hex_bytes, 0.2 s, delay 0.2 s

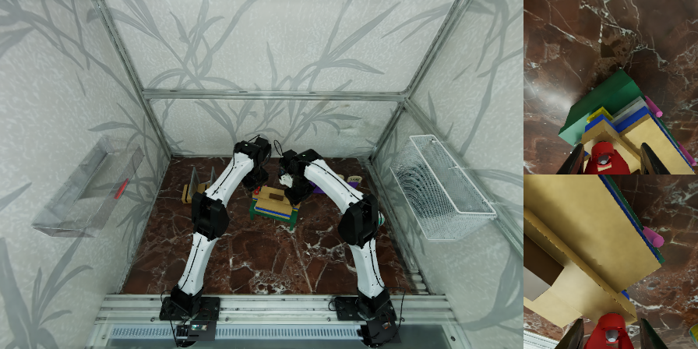R 152 743 472, 4 100 -2, 82 -3 58, 45. L -19 731 536, 7 99 12, 79 -13 59, 46. Camera 886, 1 77 64, 100 -1 0

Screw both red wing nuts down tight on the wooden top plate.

8008008007E98373E38247F57F28168258093D8834
